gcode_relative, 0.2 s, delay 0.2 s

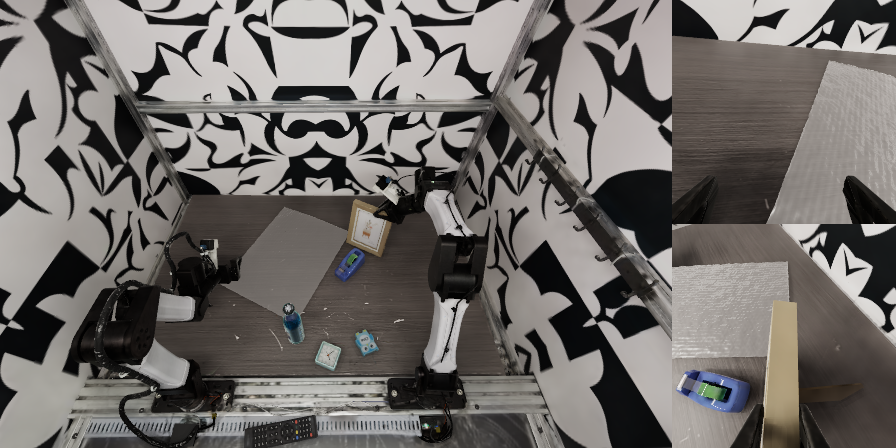R 501 -212 183, 32 70 -64, 88 -47 -7, 22. L 385 299 76, 90 -11 -43, -8 -99 9, 90. Camera -129 -56 887, 63 -2 -77, -1 -100 1

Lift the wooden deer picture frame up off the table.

T1 G91 G1 X-0.1 Y0.5 Z0.2 A-0.1 B-0.1 C0.0 S0.0
